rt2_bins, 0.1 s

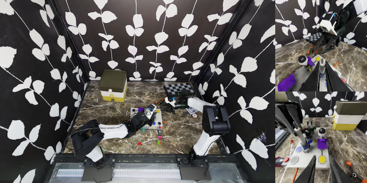R 332 -127 142, 3 94 -33, 100 -3 0, 33. L 267 -59 182, 65 -72 -26, -74 -68 3, 14. Camera -118 68 886, 63 -1 -77, 0 -100 1

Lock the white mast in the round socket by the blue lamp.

0 128 128 128 128 128 128 160 128 128 128 128 129 115 255
